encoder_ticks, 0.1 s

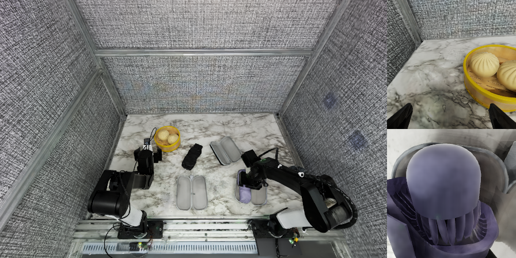R joints 21 82 39 -43 -7 32, 199 -207 33, 2 13 -99, -18 -98 -13, 53. L joints -6 89 21 48 -17 3, 383 315 109, 92 20 -34, 16 -98 -14, 92. Camera -125 60 905, 63 0 -77, 0 -100 -1
2289,2983,2495,1560,1974,2412,53,1982,3065,2284,2591,1850,2079,92

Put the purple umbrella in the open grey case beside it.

2295,2990,2488,1562,1993,2422,48,1982,3065,2284,2591,1850,2079,92
